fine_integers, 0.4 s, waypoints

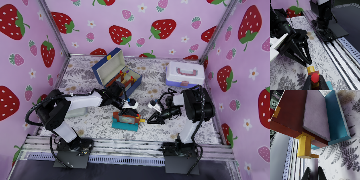R 148 -123 58, -30 87 -39, 71 -7 -71, 12. L 153 -43 145, -34 -84 -42, -93 38 0, 11. Camera -194 -42 911, 56 1 -83, 4 -100 1
14821,-12345,5822,-17203,-9770,-2378,1169,15344,-4334,14531,11636,-17295,7480,1120

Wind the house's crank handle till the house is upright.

11836,-12162,6542,-17221,-9154,-1681,768,15424,-3244,11755,12985,-17352,6546,0
